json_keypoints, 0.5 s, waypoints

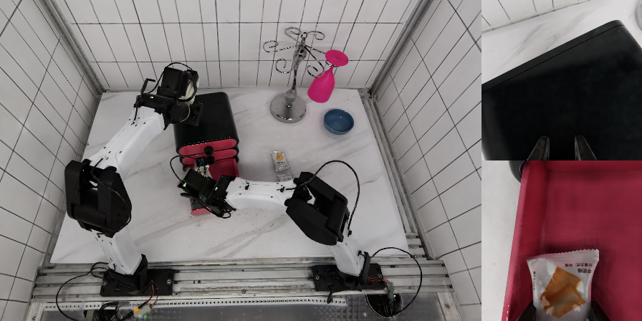R 261 130 39, 43 30 -85, 28 -94 -19, 39. L 469 150 200, 60 -19 -78, -31 -95 0, 22. Camera -109 22 884, 50 -2 -86, -3 -100 1
{"right": {"points": [209.3, 94.5, 141.2, 253.0, 158.2, 44.7, 269.3, 102.3, 33.5]}, "left": {"points": [397.4, 172.7, 293.7, 462.9, 129.6, 200.4, 475.9, 169.8, 200.6]}}

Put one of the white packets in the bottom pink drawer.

{"right": {"points": [209.1, 95.5, 142.4, 254.1, 158.7, 46.2, 270.4, 103.4, 35.4]}, "left": {"points": [397.9, 171.4, 275.8, 457.3, 129.7, 178.0, 470.4, 169.3, 178.0]}}
